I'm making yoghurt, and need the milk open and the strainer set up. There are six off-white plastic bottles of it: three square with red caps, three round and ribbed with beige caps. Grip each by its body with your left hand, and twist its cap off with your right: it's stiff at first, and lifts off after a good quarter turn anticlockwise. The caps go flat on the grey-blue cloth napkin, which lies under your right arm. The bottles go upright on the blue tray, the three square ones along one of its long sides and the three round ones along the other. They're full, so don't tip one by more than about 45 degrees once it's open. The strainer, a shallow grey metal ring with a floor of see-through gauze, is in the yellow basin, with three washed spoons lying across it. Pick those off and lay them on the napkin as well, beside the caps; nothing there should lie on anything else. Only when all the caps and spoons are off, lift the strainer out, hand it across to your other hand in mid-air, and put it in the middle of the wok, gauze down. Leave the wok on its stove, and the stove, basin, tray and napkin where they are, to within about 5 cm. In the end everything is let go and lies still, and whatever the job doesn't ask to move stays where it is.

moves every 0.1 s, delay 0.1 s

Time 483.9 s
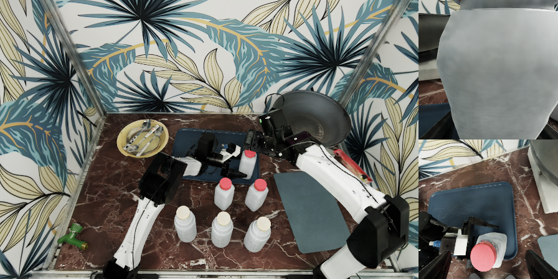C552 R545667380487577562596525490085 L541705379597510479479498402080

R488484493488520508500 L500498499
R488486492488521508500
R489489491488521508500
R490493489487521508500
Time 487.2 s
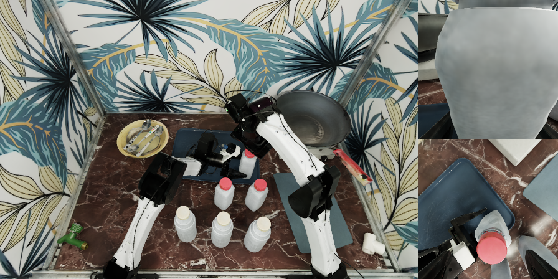C552 R539671378515595528573509432085 L541705379597510478479498402080

R501502501
R501502501
R501502501
R501502501
R501502501
R501502501
R501502501
R501503501
R501503501
R501506499501502496474 L499500500500500500460
R501508498502504493474 L499501501500500500460
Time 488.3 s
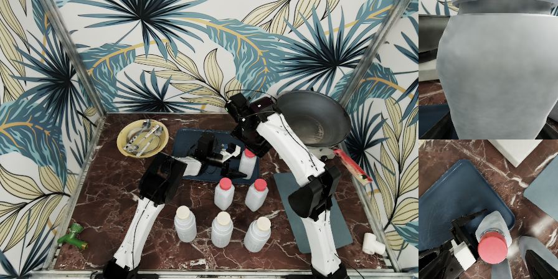C552 R540671379515594529573509432080 L541705379597510479479498402072

R500509497501504493486 L499501501500500500460
R500510498500503494500 L499501502500500500460
R501514499498502495500 L499500502500500500460
R503515500497502496500 L499501502500499500460
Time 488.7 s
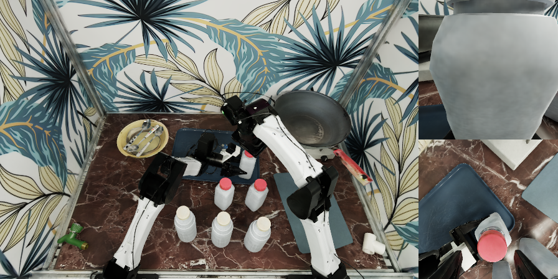C552 R539671378520593532572508431060 L541705378597510478478498402048

R502515499497501497500 L499500501500500500460
R502513499497501497500
R501512499497501498500
R500509500
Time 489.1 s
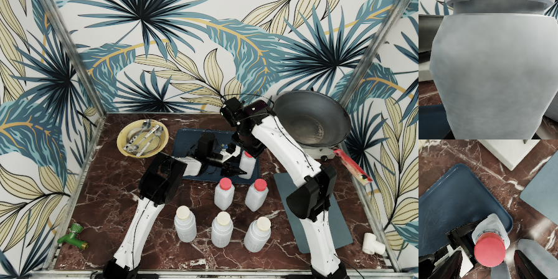C552 R540673378522593530571506430060 L541705378597510478478498402048

R500509500
R500508500
R500507500
R500505500
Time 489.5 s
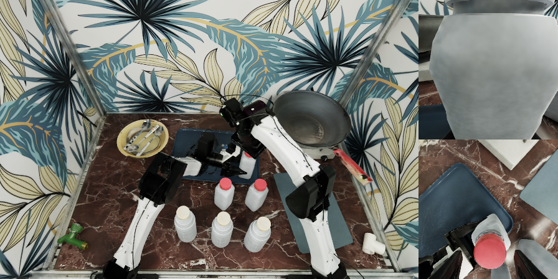C552 R540674378523593530571505430060 L541705378597510478478498402048

R501503500
hold
hold
hold
